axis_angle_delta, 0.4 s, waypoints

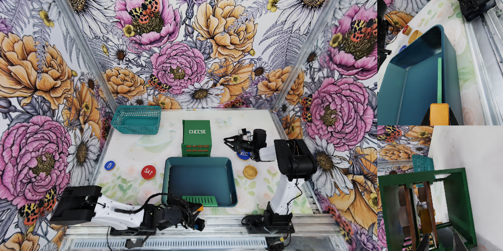R 407 -162 92, 46 84 -27, -16 -22 -96, 25. L 59 10 89, 36 -82 -44, -75 2 -66, 16. Camera -133 47 886, 64 1 -77, -1 -100 -2

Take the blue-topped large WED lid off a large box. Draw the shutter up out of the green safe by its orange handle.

right position: 0.6 2.4 3.4; rotation: 0.68 -0.40 0.62 15.4; gripper: 2.5
left position: 0.0 0.0 0.0; rotation: 0.66 0.40 0.64 0.7; gripper: 0.0
